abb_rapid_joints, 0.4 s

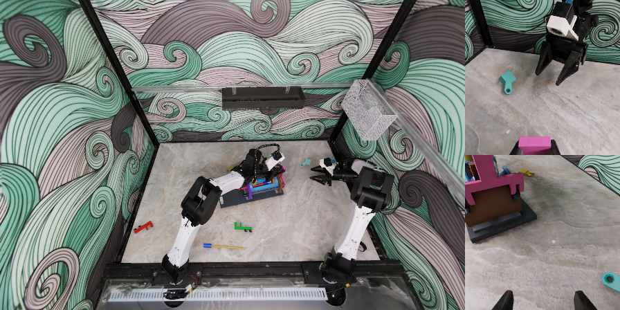R joints -26 136 100 -70 -68 -108, 434 -342 80, 32 88 -36, 94 -33 3, 49. L joints -39 129 93 16 36 12, 412 -163 157, 22 -93 -28, -97 -23 1, 21. Camera -114 61 905, 64 1 -77, -1 -100 -2
T_ROB_R: MoveAbsJ [-25.9,136.1,99.6,-69.8,-68.2,-108.4], vmax, fine, tool0;
T_ROB_R: g_MoveTo 49.0;
T_ROB_L: MoveAbsJ [-39.4,129.3,92.6,16.0,35.5,11.8], vmax, fine, tool0;
T_ROB_L: g_MoveTo 21.1;

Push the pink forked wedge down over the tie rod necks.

T_ROB_R: g_MoveTo 50.2;
T_ROB_L: MoveAbsJ [-38.5,128.8,91.1,16.6,37.0,12.4], vmax, fine, tool0;
T_ROB_L: g_MoveTo 0.0;
